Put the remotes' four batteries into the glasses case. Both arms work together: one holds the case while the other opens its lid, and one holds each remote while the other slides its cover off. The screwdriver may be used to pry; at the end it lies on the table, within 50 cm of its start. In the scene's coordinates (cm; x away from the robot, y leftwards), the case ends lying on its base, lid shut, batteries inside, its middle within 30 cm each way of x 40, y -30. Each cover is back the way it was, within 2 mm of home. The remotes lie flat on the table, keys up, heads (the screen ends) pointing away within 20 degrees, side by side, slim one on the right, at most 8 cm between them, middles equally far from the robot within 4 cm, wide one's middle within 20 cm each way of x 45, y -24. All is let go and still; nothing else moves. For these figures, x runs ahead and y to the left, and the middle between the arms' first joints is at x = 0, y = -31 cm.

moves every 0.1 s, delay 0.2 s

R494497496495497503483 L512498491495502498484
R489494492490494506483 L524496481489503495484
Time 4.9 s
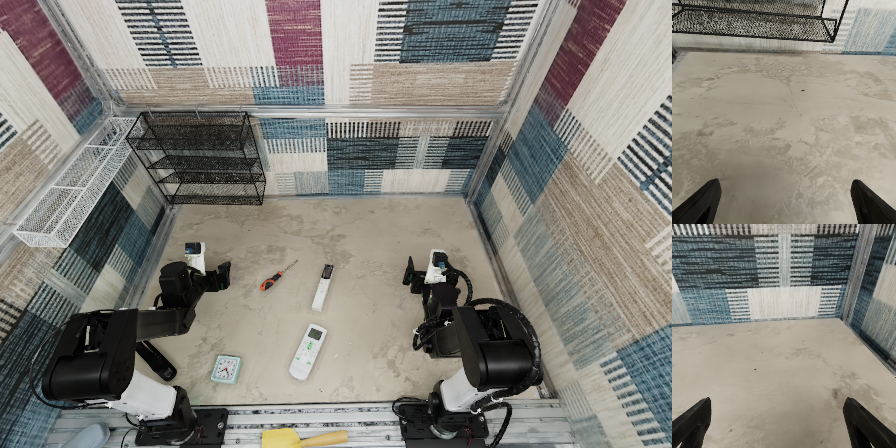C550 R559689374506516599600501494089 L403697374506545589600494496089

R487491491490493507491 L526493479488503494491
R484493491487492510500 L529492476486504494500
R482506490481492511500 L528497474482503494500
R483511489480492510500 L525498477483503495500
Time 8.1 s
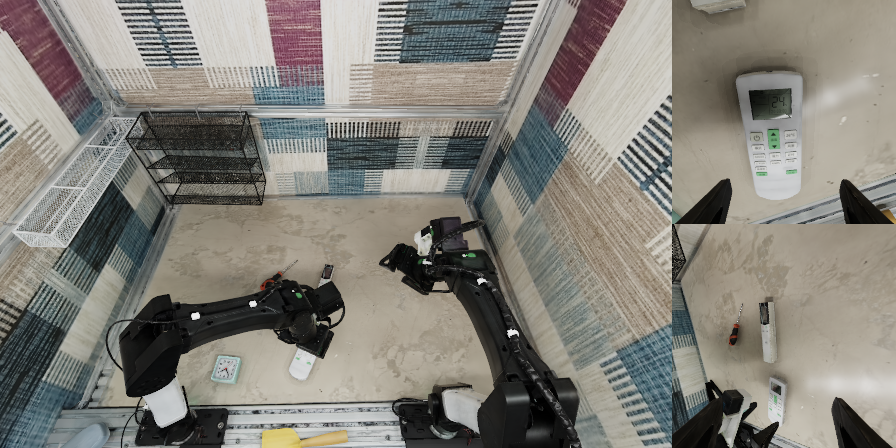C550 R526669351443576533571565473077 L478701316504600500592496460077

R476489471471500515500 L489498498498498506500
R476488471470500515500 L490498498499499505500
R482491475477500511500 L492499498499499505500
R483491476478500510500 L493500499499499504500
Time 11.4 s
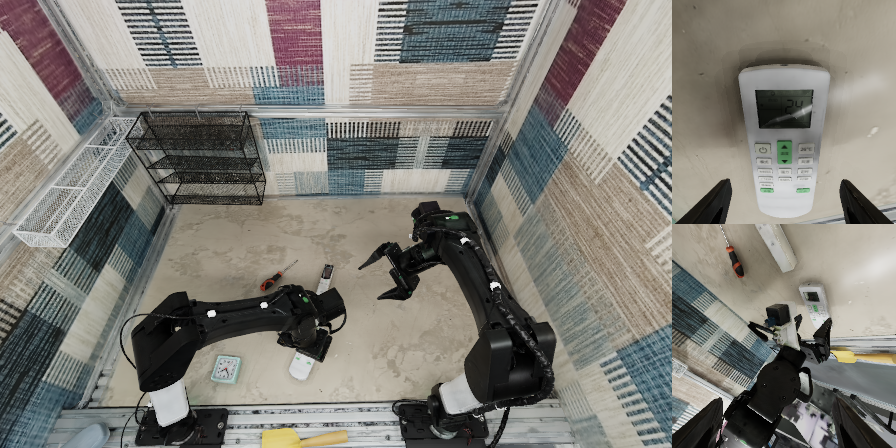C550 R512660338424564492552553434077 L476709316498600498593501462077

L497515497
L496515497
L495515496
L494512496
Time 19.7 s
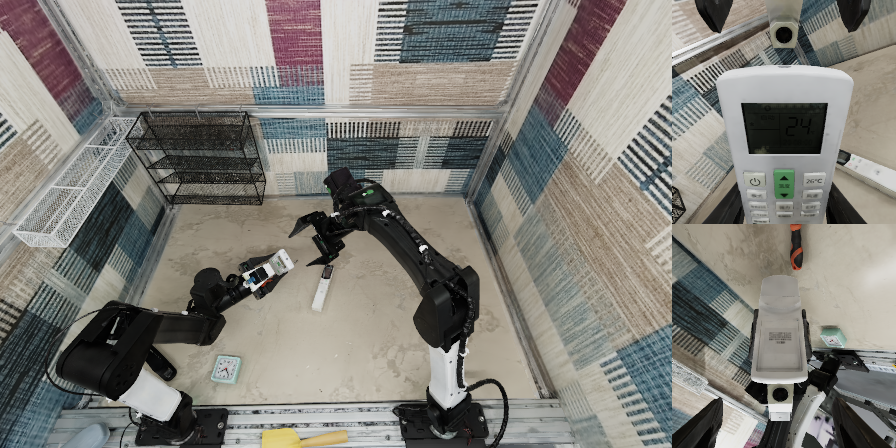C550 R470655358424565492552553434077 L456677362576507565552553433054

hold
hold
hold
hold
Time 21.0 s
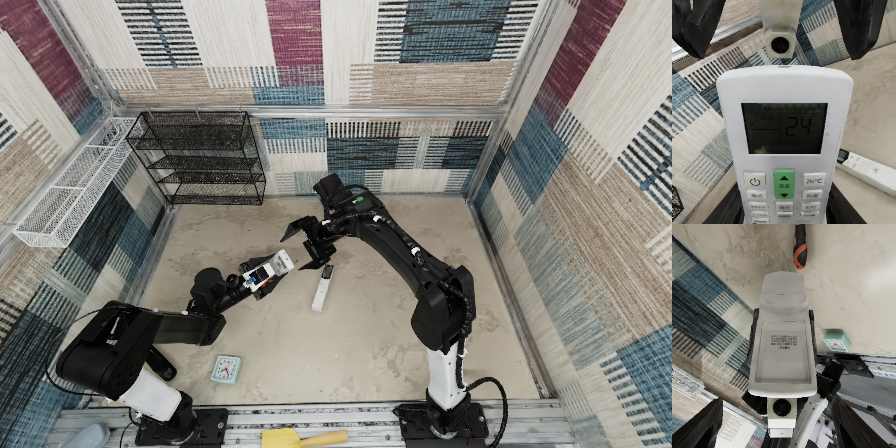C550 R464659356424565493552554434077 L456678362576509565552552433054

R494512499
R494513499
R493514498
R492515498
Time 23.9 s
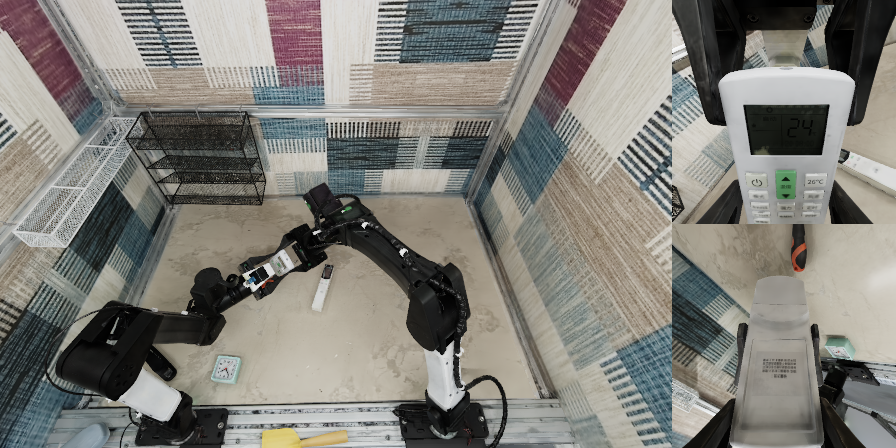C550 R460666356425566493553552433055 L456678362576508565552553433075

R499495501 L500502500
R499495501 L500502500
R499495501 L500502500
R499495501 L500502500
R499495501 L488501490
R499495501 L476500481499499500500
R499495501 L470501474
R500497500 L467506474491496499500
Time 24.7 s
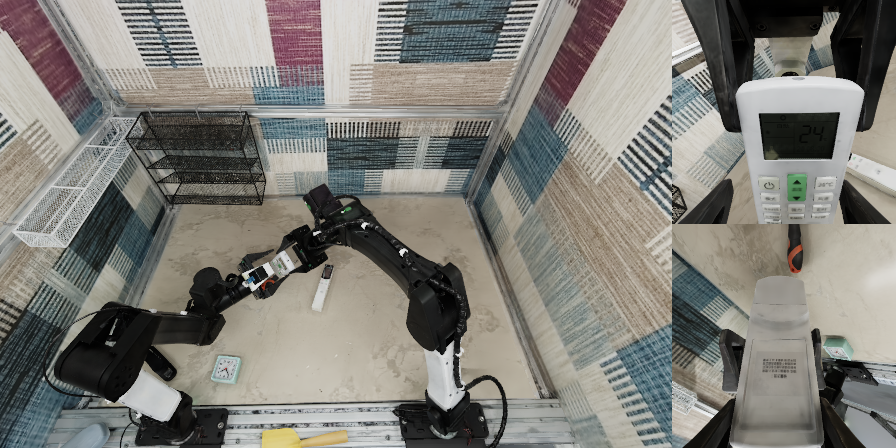C550 R460665356425566493553553433055 L453676361575507566553554435075

L466511476482493498500
L467517481476489496500
L469523485471487495500
L472533490466485494500
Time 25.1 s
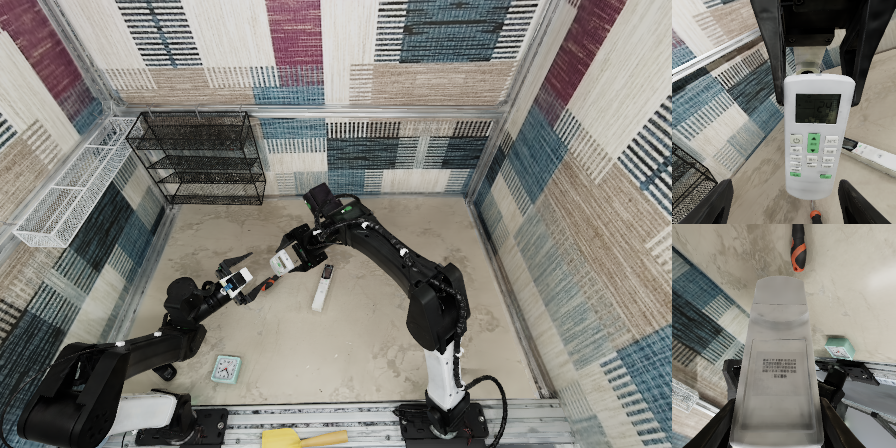C550 R460665356425566493552553433055 L442669355569504573560552440075

L471538493463482494500
R499505495507496499490 L470535495465481493500
R497510491514492498490 L469529497467480493500
R496515487520489497490 L467524498469479493500
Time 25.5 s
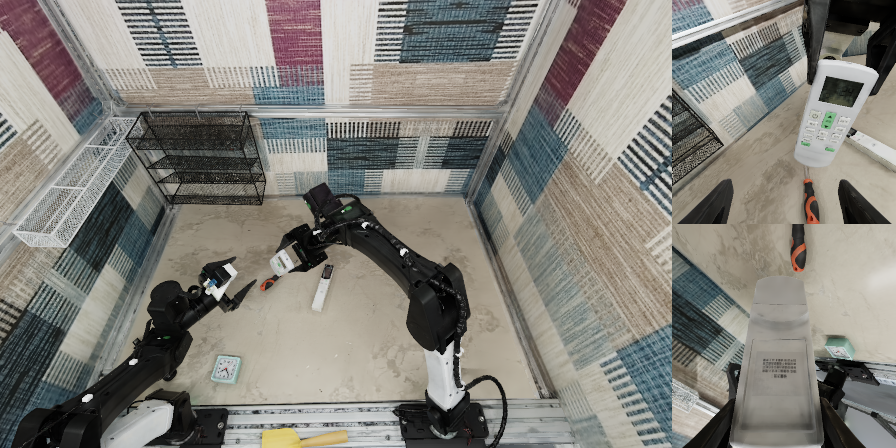C550 R460665355425566493553554435055 L433671352556520580574533441075

R494515487524487497490 L467522496470479493500
R493514491527486497490 L467521494471478493500
R493513495529486498490 L467521493471478493500
R494514496530486498490 L467520492472478494500
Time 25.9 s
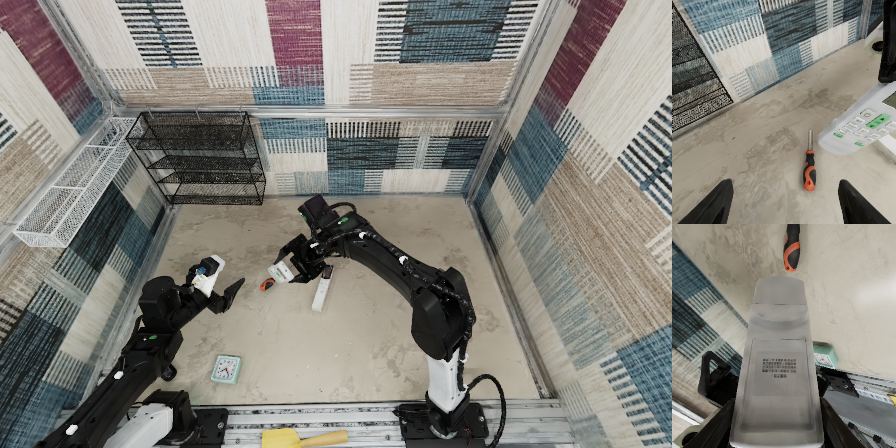C550 R459670349428570495562560450055 L425672352543533584585518450075

R494514496530486497490 L467520491473477494500
R493513497530486497490 L467519489474477494500
R492512497530486498490 L467519487475476494500
R493513497530486498490 L465518485475476494500
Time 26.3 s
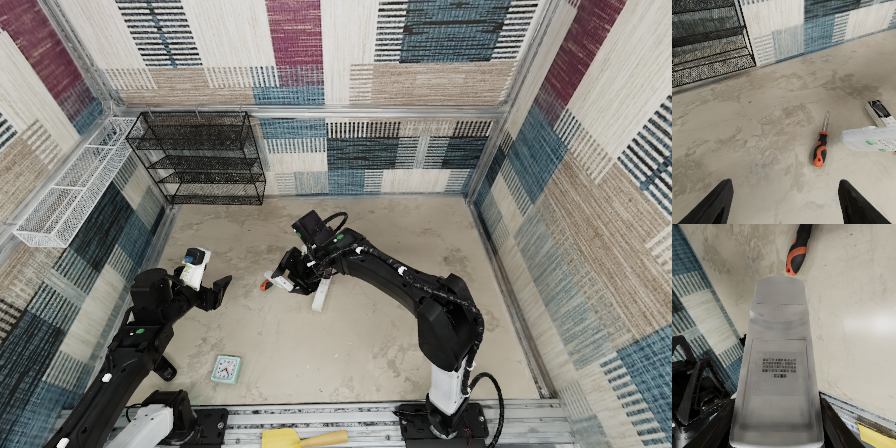C550 R458676344432573500571566475055 L416672351527548583594505467075

R493513497529487498490 L465518483476476494500
R492512498530487498490 L465519481476475494500
R491512498530486498490 L466519478477475494500
R491511498530486498490 L466518475478475494500
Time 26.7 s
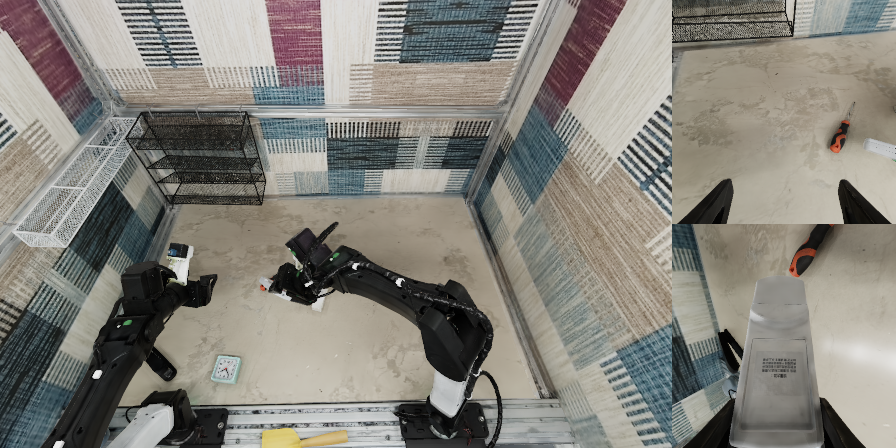C550 R457683339434575508575566504055 L405672348509563577600495493075

R491511498530487498490 L465518472479474494500
R491511498530487498490 L466517469480474494500
R491510498530487499490 L467518466480474493500
R491510498531487499490 L469518462482474492500
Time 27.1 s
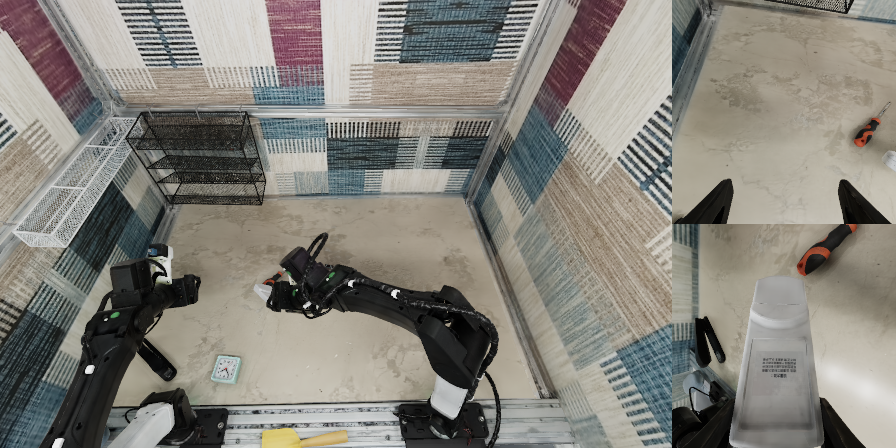C550 R455689335436576513576559527055 L396673344495572569599492515075

R491509499531487499490 L470518459483474492500
R490509499531488499490 L473518456485474491517
R489508499531488500490 L474515454486473490517
R489508499531488500490 L477513454488473490509
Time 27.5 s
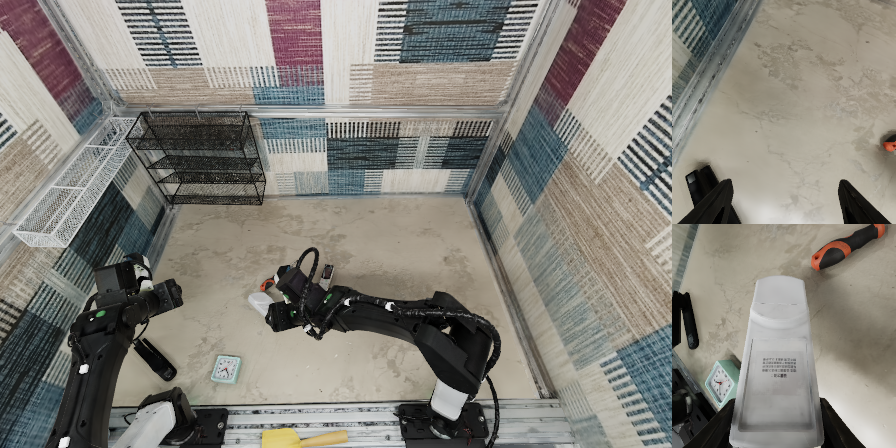C550 R454697330437575521571545555055 L385676333482581556589489545087

R489509498530489499490 L479513455489473490500
R489510499530489499490 L482514456490474490500
R489513498530490499490 L483514456491474489500
R490522498530490498490 L485514458491474489500
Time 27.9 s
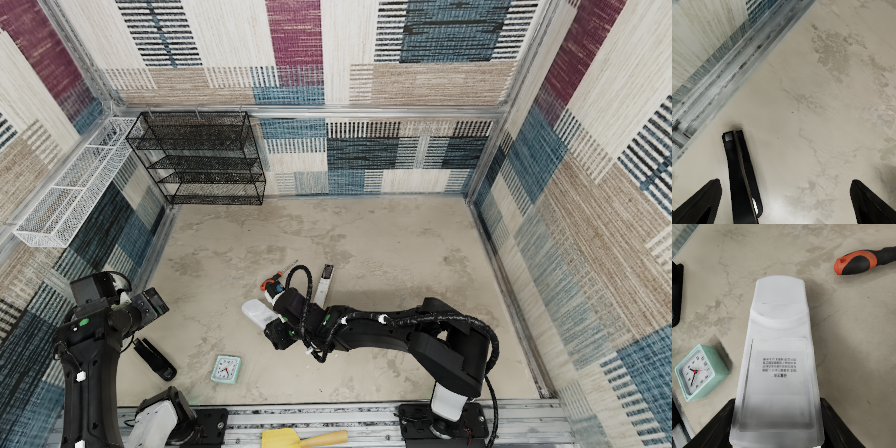C550 R453700326435571528563529572055 L377677324475585546574486566091

R491530497530491496490 L487514459492474489500
R493535500524494498490 L490513461493474489500
R495536504518498500490 L490513461493474489500
R495521509512501503490 L492513461493473490500
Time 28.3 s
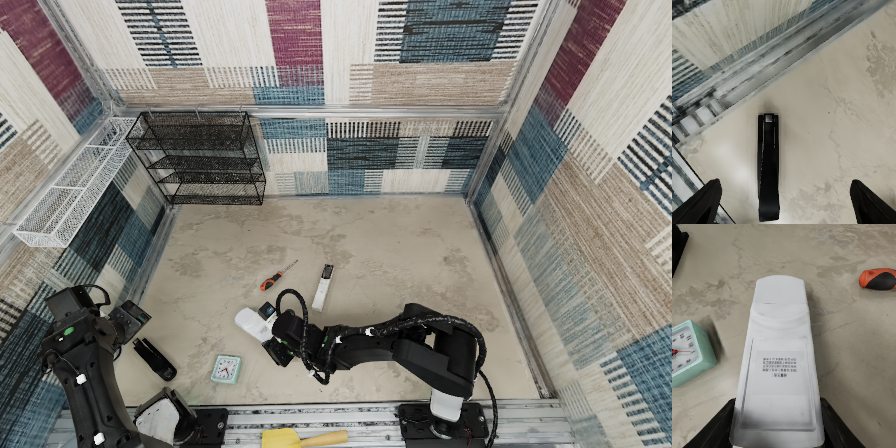C550 R451710322435567535553508585055 L370679313469588535552485584091

R496507510509502504490 L493512461493473490500
R497500508506502504490 L495512461493473491500
R499501507505503503490 L496512461493472491500
R501504506504503502490 L497512461493472491500
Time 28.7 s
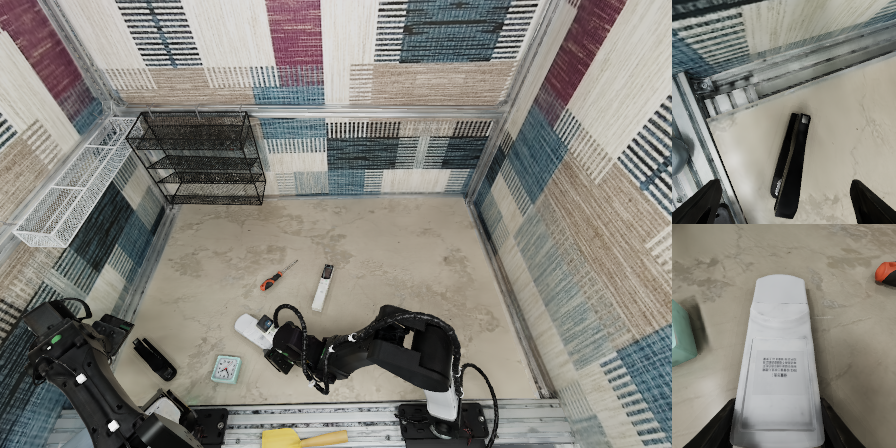C550 R449714323433564538551502586055 L364680303464590523523484596091

R502505506504503501490 L499513461493472491500
R503505504503503501490 L500513460493471492500
R501503503 L502513460492471493500
L504514460492471493500
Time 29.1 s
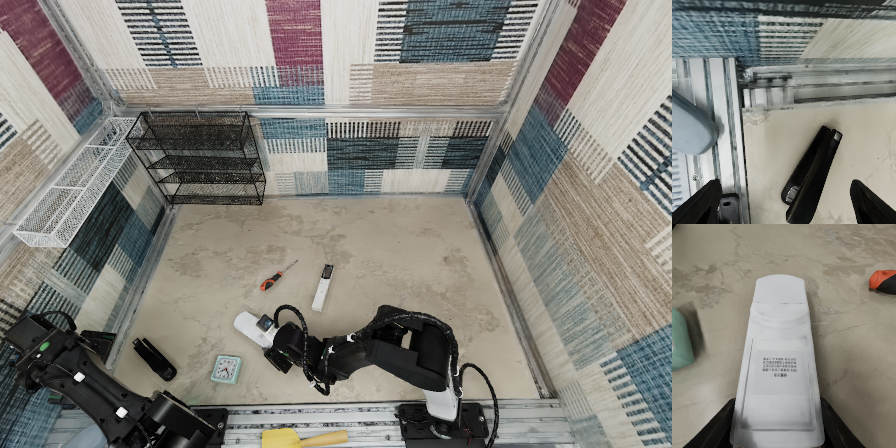C550 R450715324433563541553501585055 L361681295462592512499486599091

R498498500 L505515459492471492500
R499499499 L507516459491471492500
L508518459491471492500
L511516469492479492500
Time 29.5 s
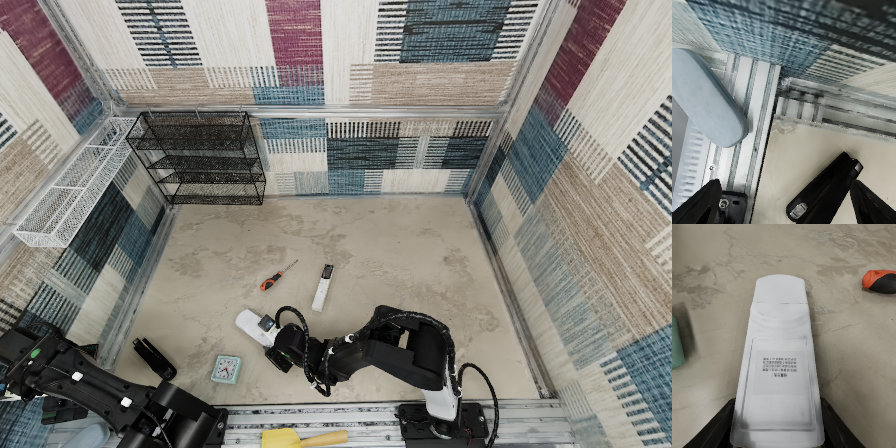C550 R450715325433561543554500584055 L357682284460591497468489594091

R501501499 L512517470493480492500
L512517472493481492500
R501502499 L512518471493481492500
L512517478494486492500
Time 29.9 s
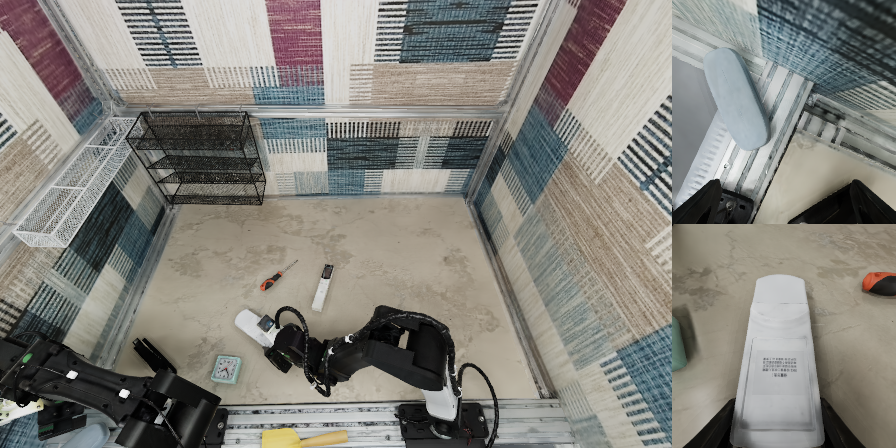C550 R450715325433561543554500584055 L356682278461591487451492587091

L512515480494487493500
L512514482495488493500
L512515481495488493500
L513515481495488493500
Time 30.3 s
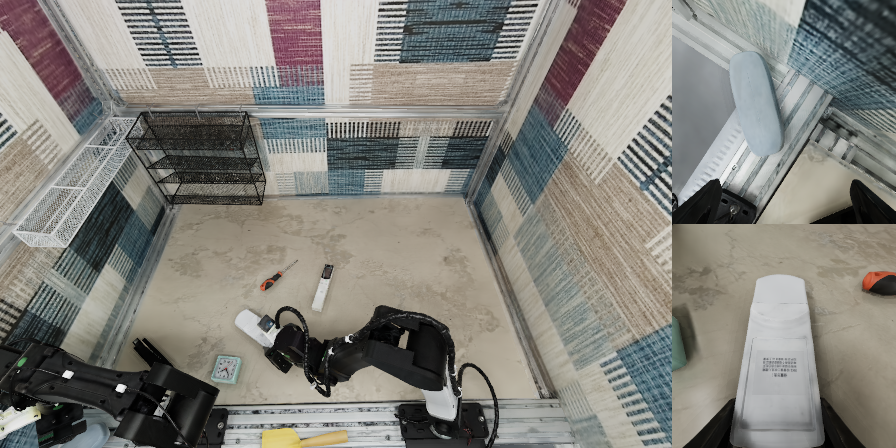C550 R450715325433561543554500584055 L355683274462591481441493581091

L513515482494489492500
L513515482494489492500
L513515484495491492500
L514514487496493492500
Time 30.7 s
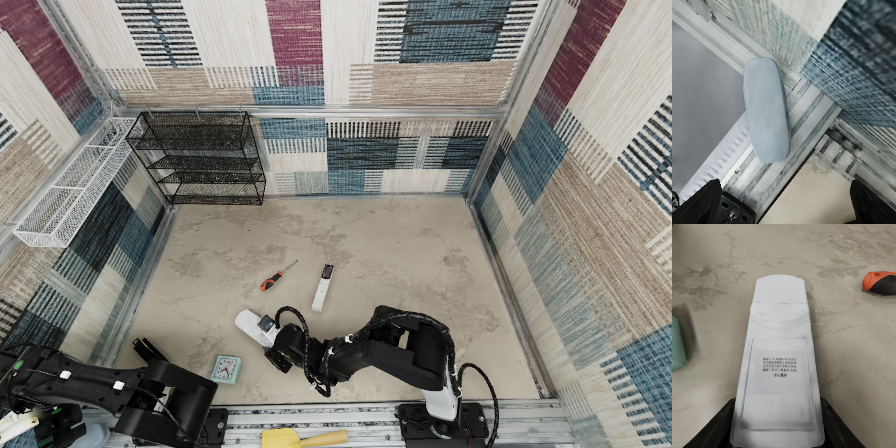C550 R450715325433561543554500584055 L355684271464590477436494576091

L515513490496495492500
L515513492496496492500
L515513492496497492500
L515513492496497492500
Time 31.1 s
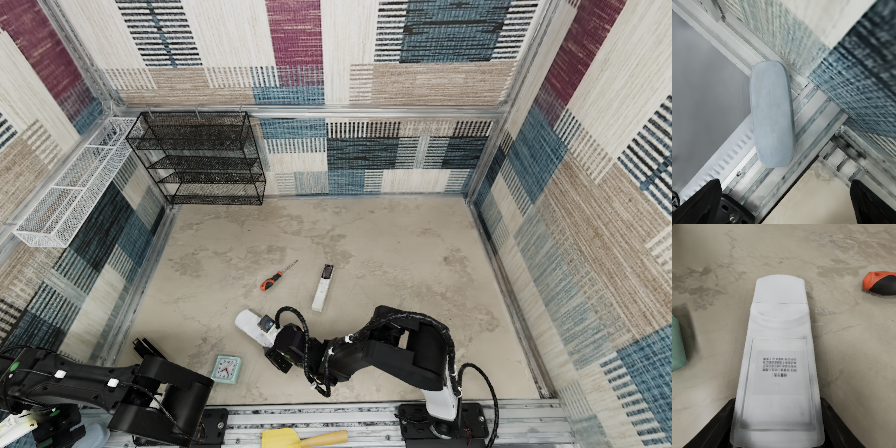C550 R450715325433561543554500584055 L354684270465590475433494574092

L514511494497498492500
L511507495498499494500
L507504497499499496500
L505502498
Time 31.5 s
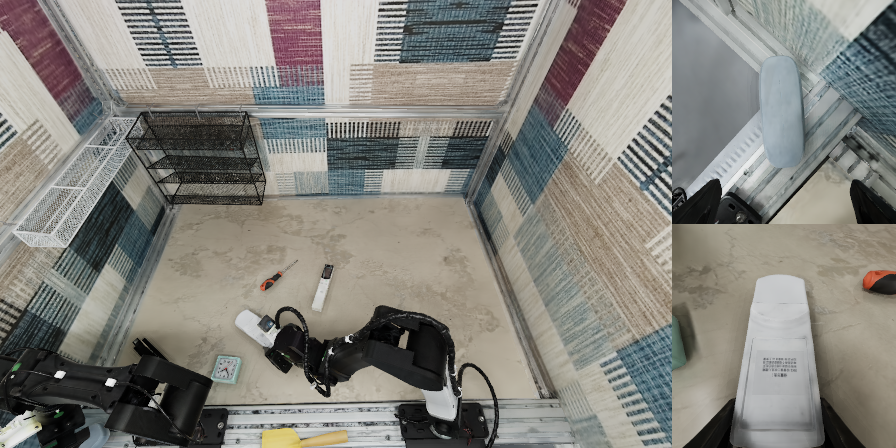C550 R450715325433561543554500584055 L357687269470591472431500572092

L503501499
hold
hold
R500503500
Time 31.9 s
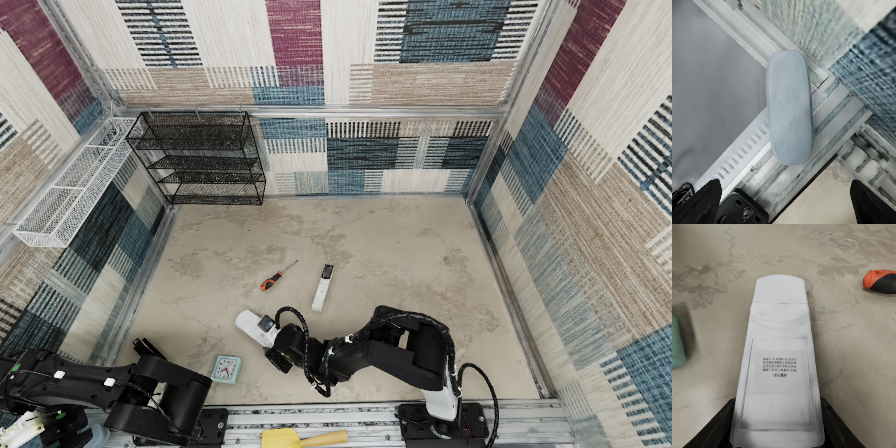C550 R450715325433561543554500584055 L358687268472592471431502572092

R500506500
R500506500
R499506500
R499506501
R499507500
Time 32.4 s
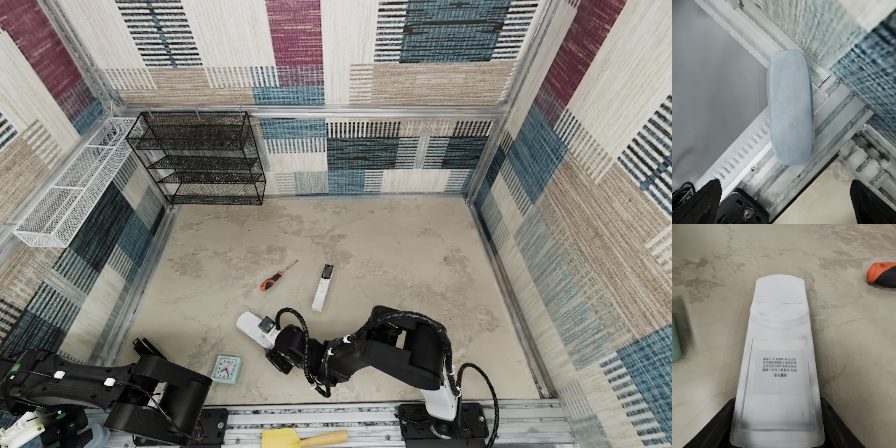C550 R450717324434562542553500584055 L358688268472592471431502572092

R500509500
R501511500
R502512499
R503514499
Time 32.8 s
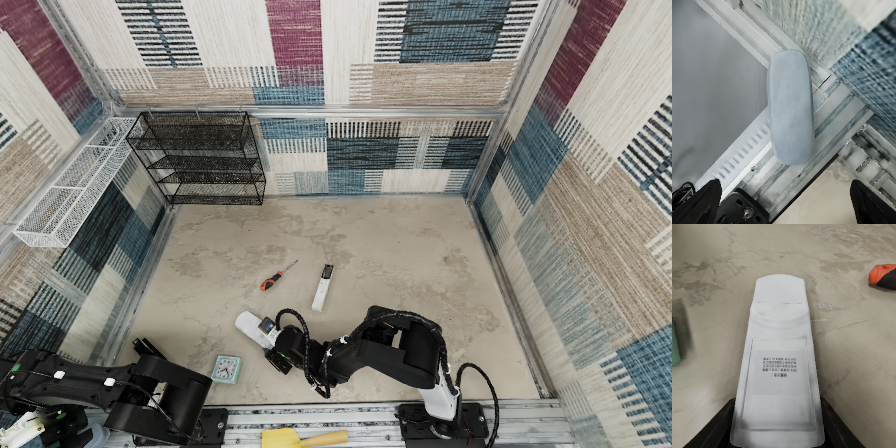C550 R449718325432559543554500584055 L358688268472592471431502572092

R505516499499500497490
R506517498499500496490
R500500500500500500490
R500500500
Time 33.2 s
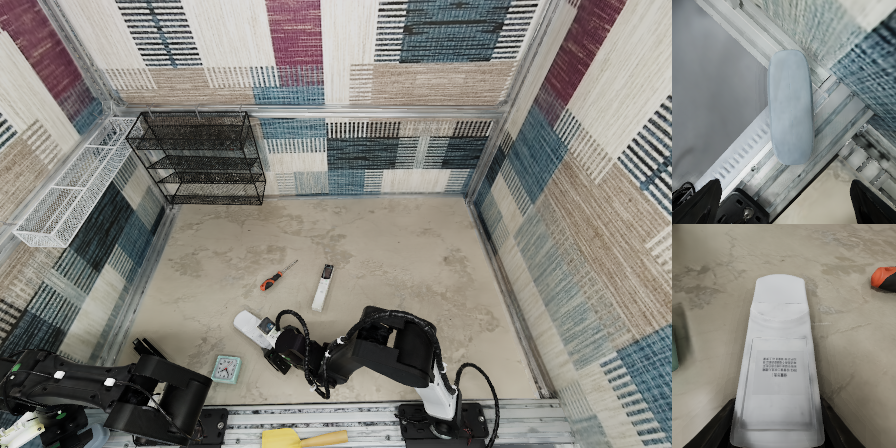C550 R448718325431557543554501584055 L358688268472592471431502572092

hold
hold
R501501500500500500522
R501501500500500500522
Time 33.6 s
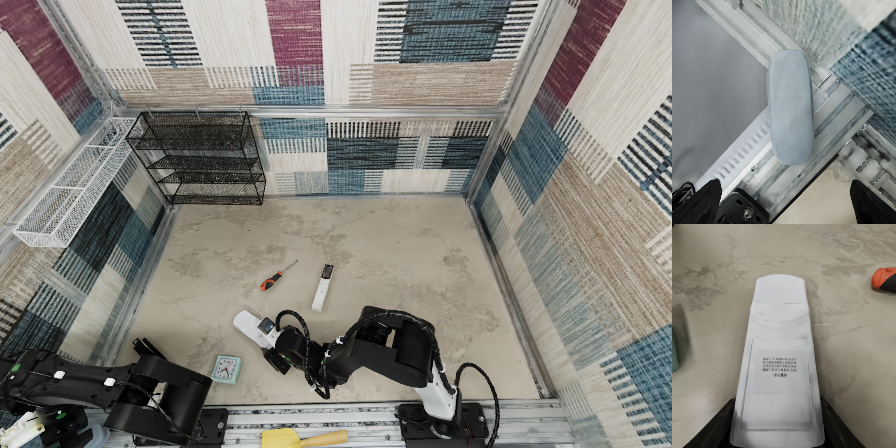C550 R448718325431557543554501584055 L358688268472592471431502572092

R501501500500500500518
hold
hold
hold
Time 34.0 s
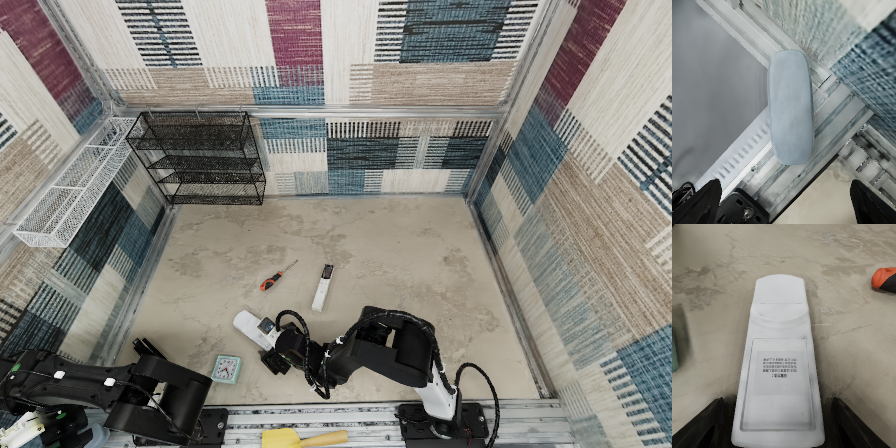C550 R448719325431557543554501584076 L358688268472592471431502572092

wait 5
R506494496 L494513497501498499500
R512488492 L488527493502496498500
R514486491 L487529494502496498500
R514479490 L483530495502498498500
R510474493 L480525497502500501500
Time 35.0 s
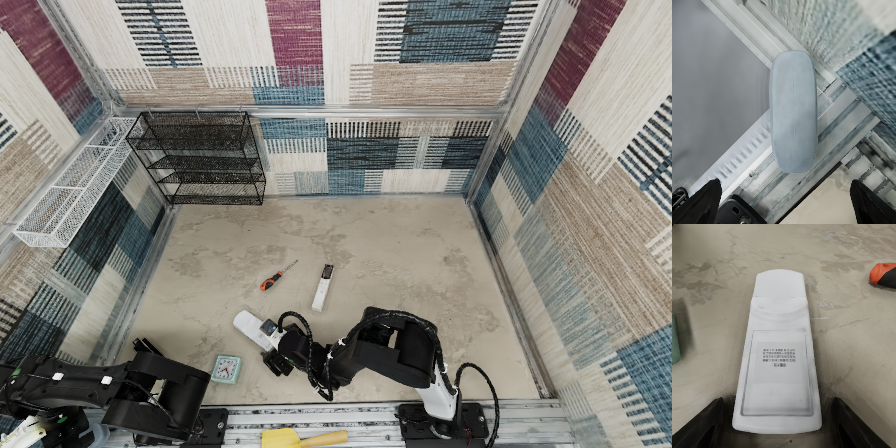C550 R451718323431558543553501585076 L357694266477593470426503568092

R510472494 L480522496503500502500
R508476497 L484518498
R509480497 L488510500
R509483498 L491503502501502502500
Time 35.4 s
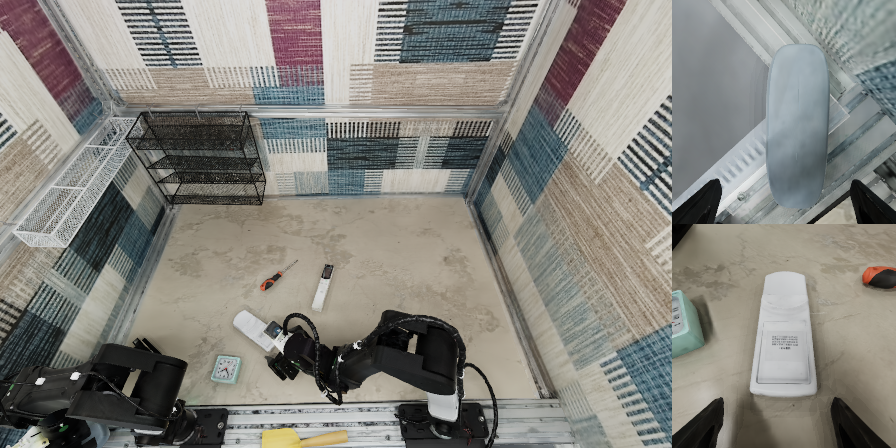C550 R454712320430558541552502586076 L353703264479594472424503565092

R509483498 L495501502
R507482500 L497501501
R507483500 L498501501
R507484500
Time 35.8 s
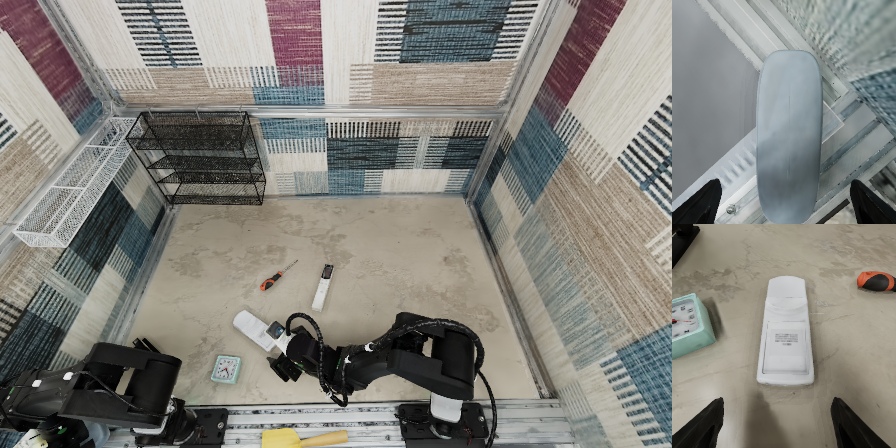C550 R456709319430558541552502586076 L352703264477593472425501566092

R507485500
R506486500
R505488501
R504490502
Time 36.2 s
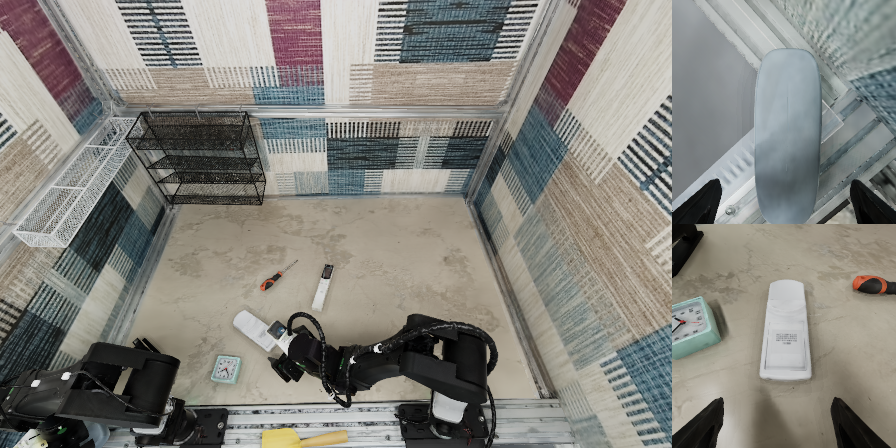C550 R457707318430558541552502586076 L352703264478594473425501566092

R503491503
R503491503
R502490503501503501500
R502490503501503501500
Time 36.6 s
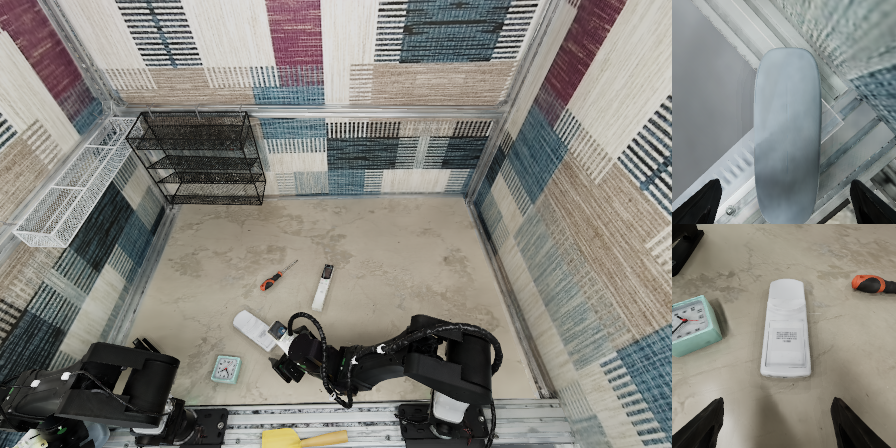C550 R458707317430559541552501586076 L352703264478594473426502567092

R501491503
R500494502
R499497501
R499498501
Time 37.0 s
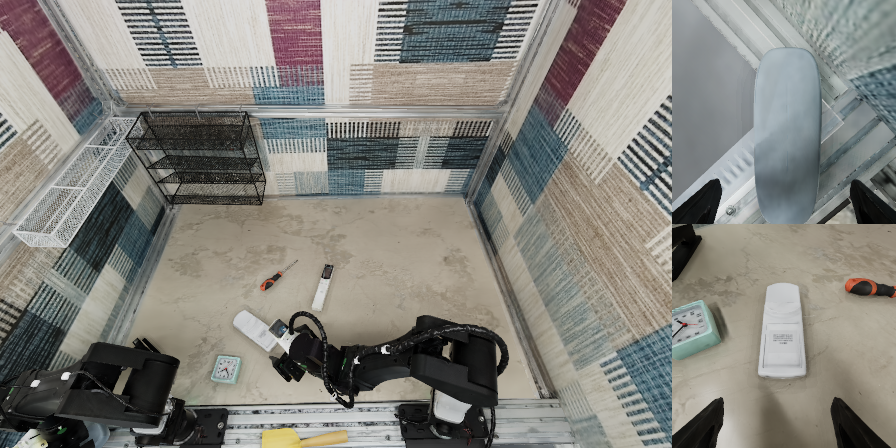C550 R459705318431558543554501584076 L352703264478594473426502567092

R498497501
R497497501
R497496501
R497497501
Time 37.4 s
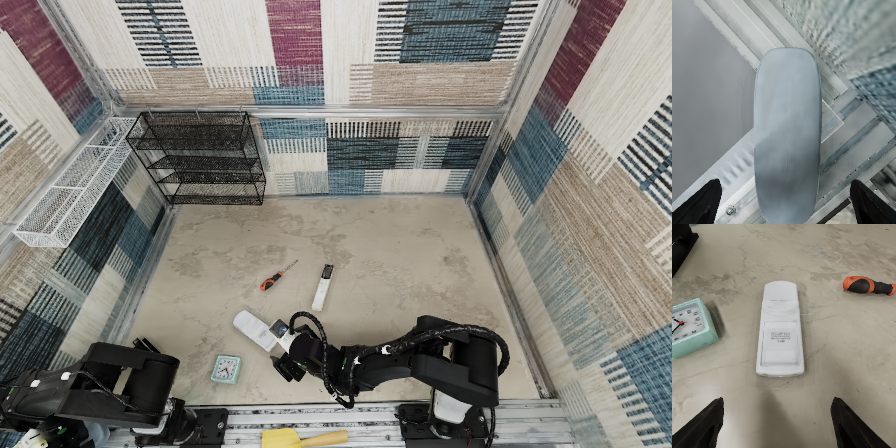C550 R459705318431559543554501584076 L352703264478594473426502567092

R498497501
R498498500
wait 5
L498509498
L496516496
L495521495
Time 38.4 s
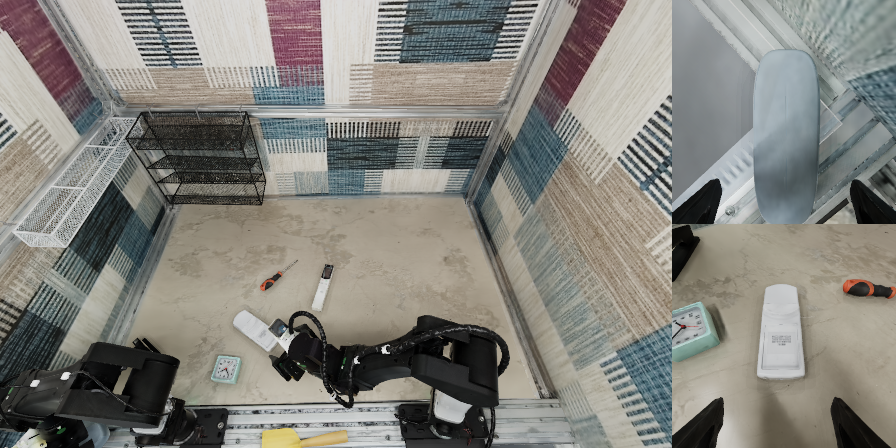C550 R458704318431558543554501584076 L351703264478594473425501567092

L498522496
L500520497
L500517497
L500515498
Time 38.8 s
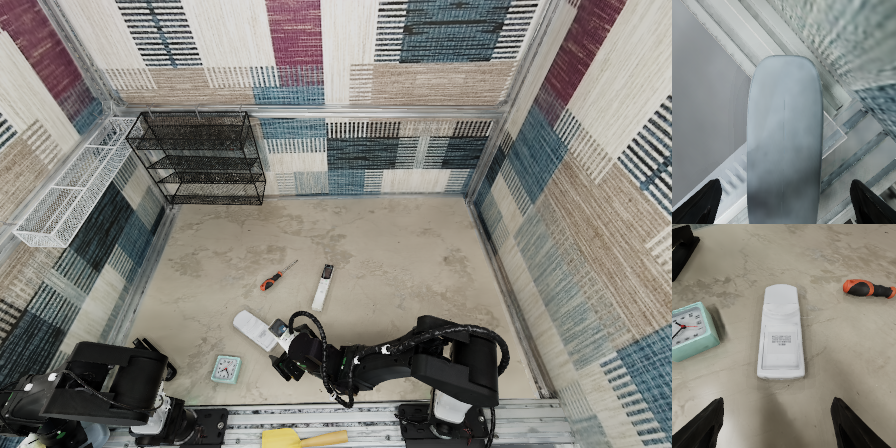C550 R458704318431558543554501584076 L349708262478594473425501566092

L501515498
L502515498
L503516498
L504514499
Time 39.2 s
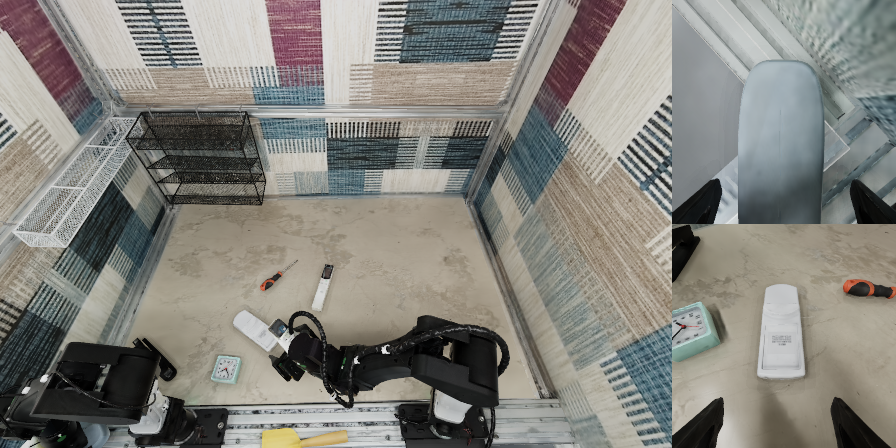C550 R458704318431558543554501584076 L348711261477593473425501566092

L504511500
L505509500
L506508500
L507508500
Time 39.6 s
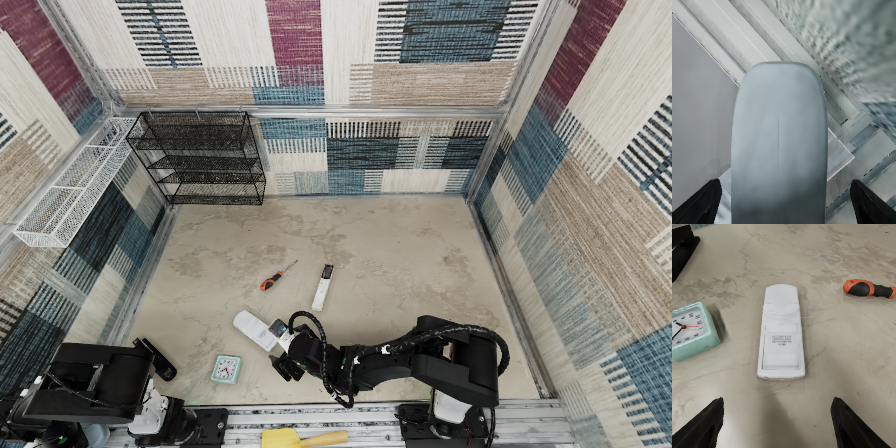C550 R458704318431558543554501584076 L347712261476593473425500566092

L508508501
L508508501
L507507501
L504504501
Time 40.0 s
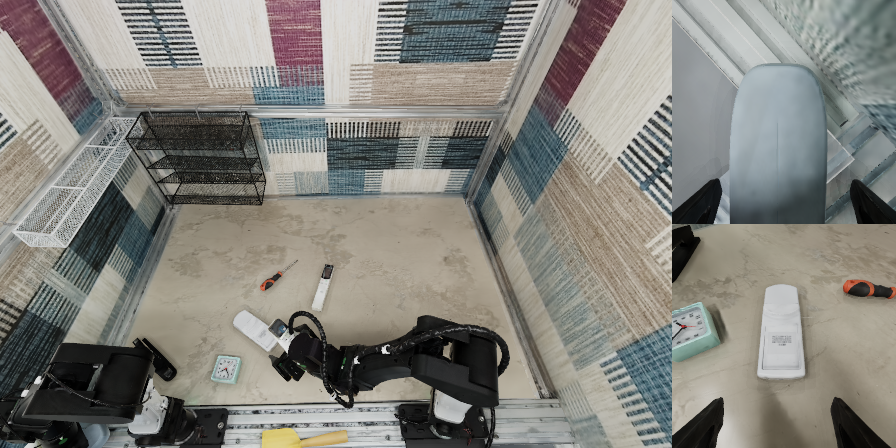C550 R458704318431558543554501584076 L348714261477593473425501566092

hold
hold
L500500500500501500460
L500500500500501500460
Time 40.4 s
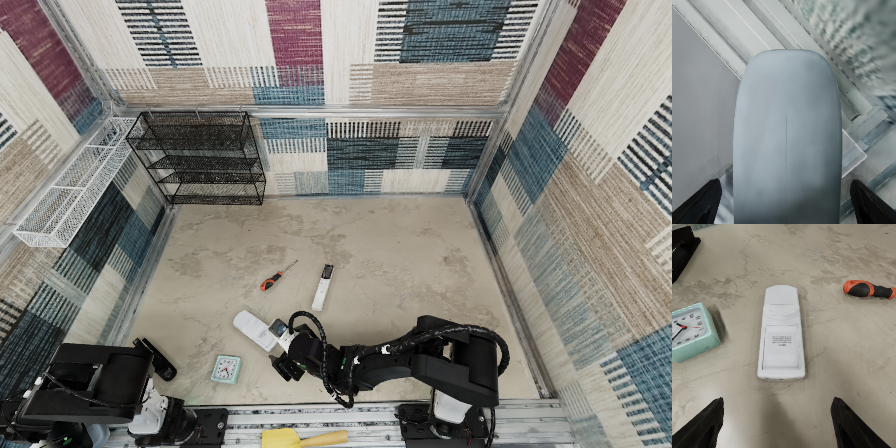C550 R458704318431558543554501584076 L349714261478594473425501567092

L500500500500500500477
L500499500500500500488
L500499500500500500488
L500499500500500500488
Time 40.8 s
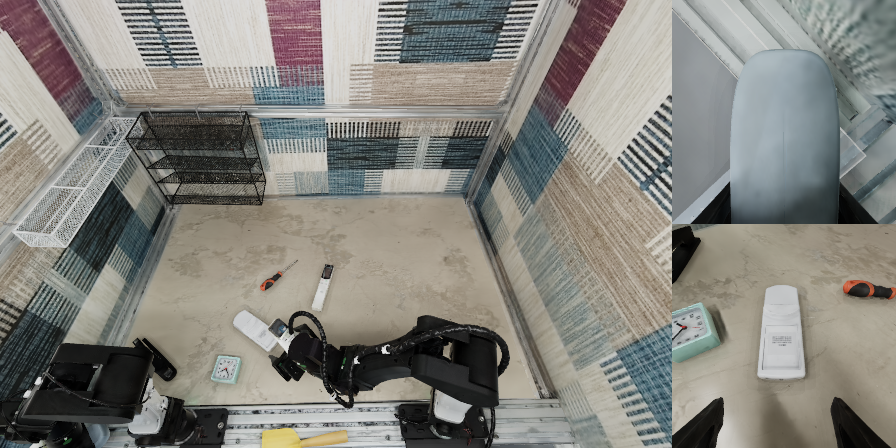C550 R458704318431558543554501584076 L349714261477594473426501567064

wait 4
R515496502498502498508 L505489501
R530493503495505495508 L510479502
R543491504492507493505 L513469503
R540500502492506492500 L508474503
R546512502490507488500 L507473508500503500490
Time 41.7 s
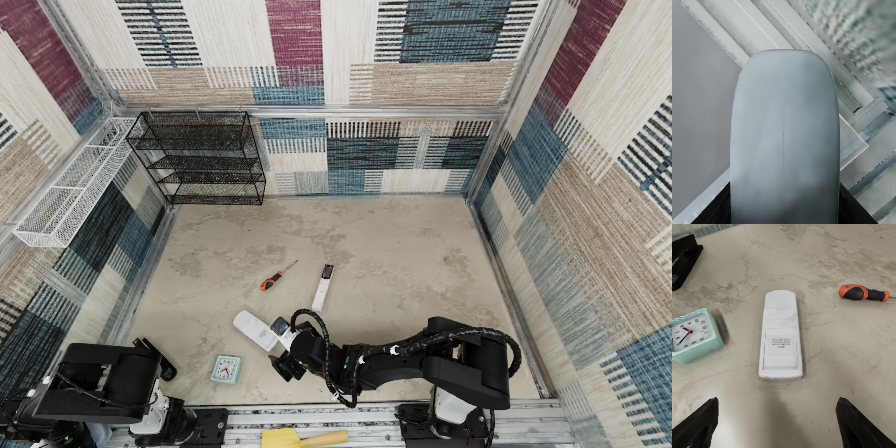C550 R461697318430556544556504583083 L352711261478594473426501567064

R551519500488508485500 L510473513501507499490
R559517500486509484500 L511468518502510500490
R547514499489507487500 L507473514502508501490
R548516498488508486500 L506479517503511500490
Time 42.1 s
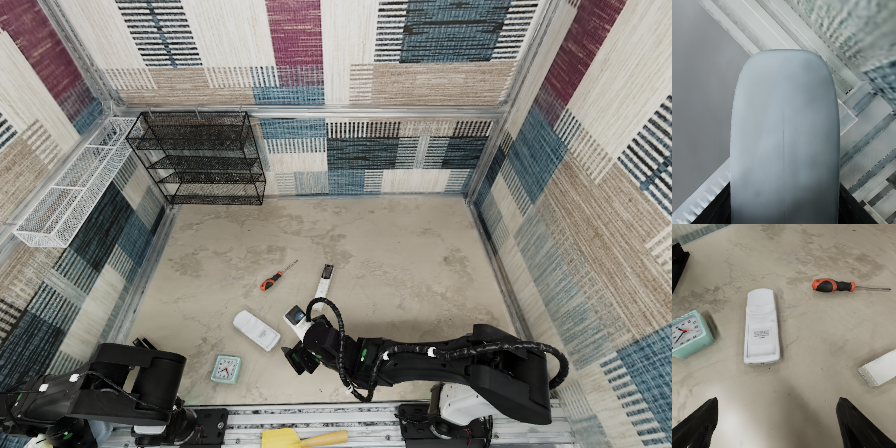C550 R474693321437562546564507577083 L355702265475594476430500572064

R551519498486510485500 L506485521503514499490
R554515500485512485500 L504484524504516500490
R555510501485514487500 L501480527504519502490
R555508500484515487500 L501479528505520503490
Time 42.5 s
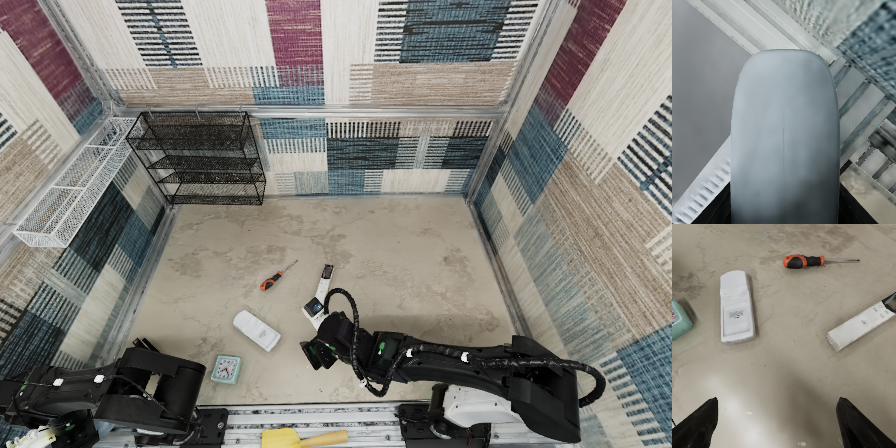C550 R485693322446570546571509570083 L358699270474595482439499579064

R547509499486513489500 L500482525504518502490
R549511498485515488500 L501482527505519502490
R551511498484517488500 L502481531505522502490
R541511497486513490500 L500483525504517503490
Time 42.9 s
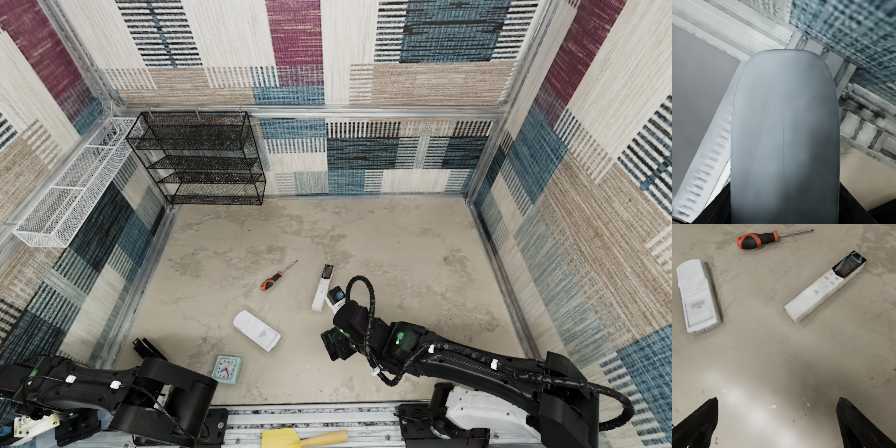C550 R497692324457578546581511557083 L360695277472595490455495589064

R542509497486514491500 L501481526504519503490
R544510496485516491500 L503482528504521503490
R549510499484520491500 L506480533505525503490
R549509498483522492500 L507480537505527503490
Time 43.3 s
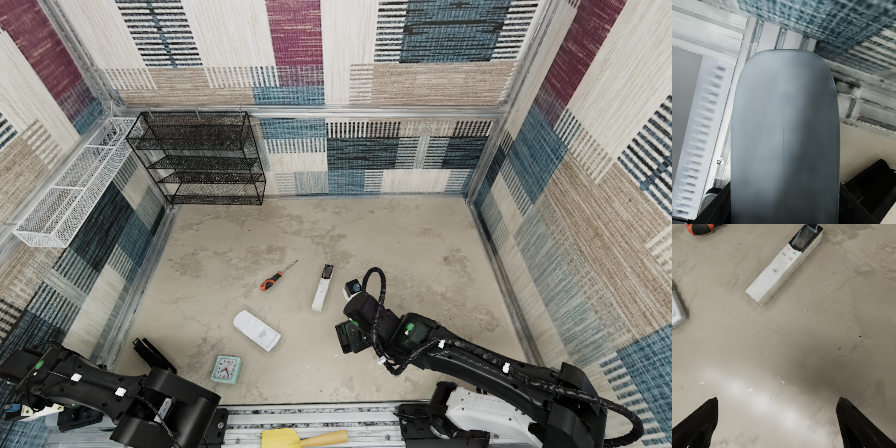C550 R508692327469584544590511542083 L362692284471596500474492596064

R547510496482522492500 L509481536505527503490
R546511495482523493500 L510483536504527503490
R544512494482523493500 L512484534504527503490
R543514493481523493500 L512484534504527504490
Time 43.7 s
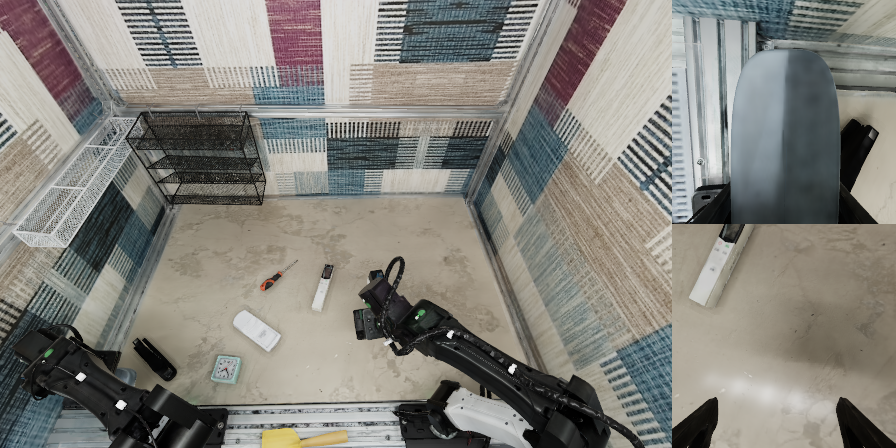C550 R522691331484590540598511514083 L367689295473595512506489599064

R541513492481523494500 L513485533504526504490
R540511492481523495500 L514485534503527504490
R539510491482523496500 L515486534503526504490
R538510490482523497500 L515486534503526504490
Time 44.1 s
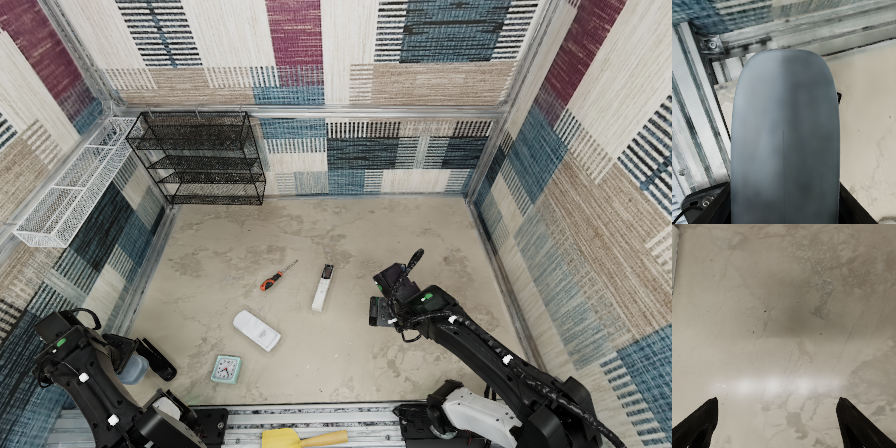C550 R533692334496594533599509487083 L373688304477595521534488593064

R537510489481523498500 L516487533503526504490
R536510488481523498500 L516488534503526504490
R525509486484515498500 L517489535504526504490
R514508483487508499500 L518489537504526504490
